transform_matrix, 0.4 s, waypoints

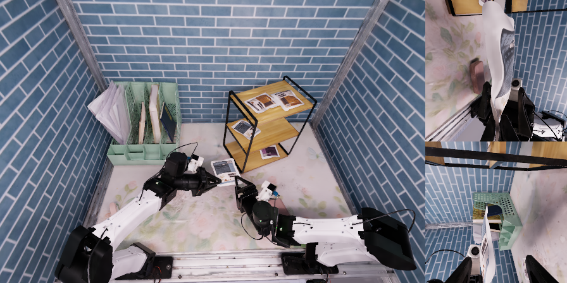R 239 -41 194, 92 36 -14, -12 -9 -99, 61. L 238 36 213, 19 -91 -37, 9 -36 93, 5. Camera -141 80 898, 64 -4 -77, -3 -100 2
right matrix: 0.366 -0.118 0.923 0.239 -0.930 -0.094 0.356 -0.041 0.045 -0.989 -0.144 0.194; gripper: 0.061
left matrix: 0.977 0.090 0.194 0.238 0.214 -0.363 -0.907 0.036 -0.012 0.927 -0.374 0.213; gripper: 0.005

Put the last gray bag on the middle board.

right matrix: 0.392 -0.088 0.916 0.240 -0.920 -0.051 0.389 -0.033 0.013 -0.995 -0.101 0.204; gripper: 0.062
left matrix: 0.977 0.092 0.193 0.238 0.214 -0.364 -0.907 0.036 -0.013 0.927 -0.375 0.213; gripper: 0.000
